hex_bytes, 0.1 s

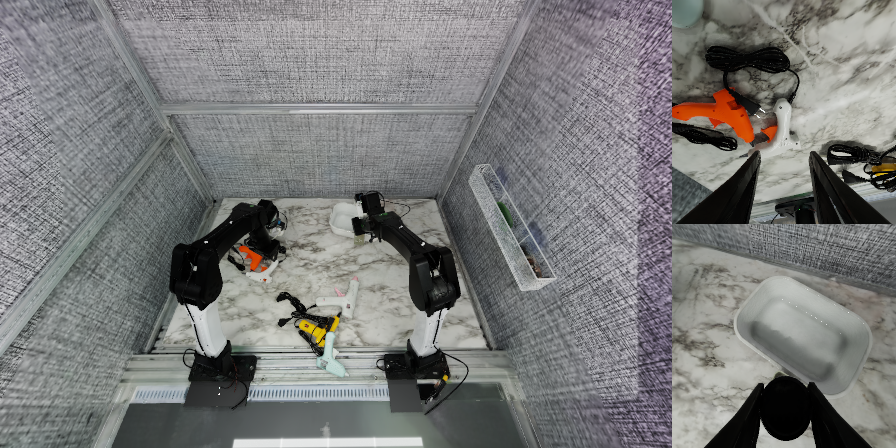R 97 747 601, -21 78 59, 95 1 31, 41. L -257 787 481, 0 100 0, 89 0 -45, 52. Camera 887, 0 78 63, 100 0 0

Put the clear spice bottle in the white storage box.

7B280A8217FE7B8801FFF7FA8018007F97F87FC68D
